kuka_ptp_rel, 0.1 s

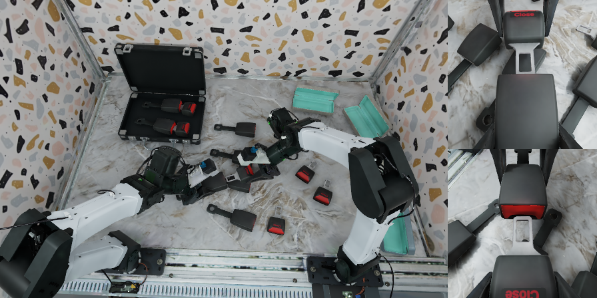R joints 27 110 71 -44 -50 -80, 260 -24 80, -29 71 -64, 93 37 0, 51. L joints -29 68 25 -4 30 27, 214 91 80, 28 -72 -63, -93 -38 1, 48. Camera -94 32 823, 51 2 -86, 5 -100 0

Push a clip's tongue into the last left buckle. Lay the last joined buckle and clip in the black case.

R: PTP_REL {A1 0.79, A2 -0.18, A3 -0.02, A4 1.02, A5 0.32, A6 1.65}
R: GRIP(10.5)
L: GRIP(5.4)
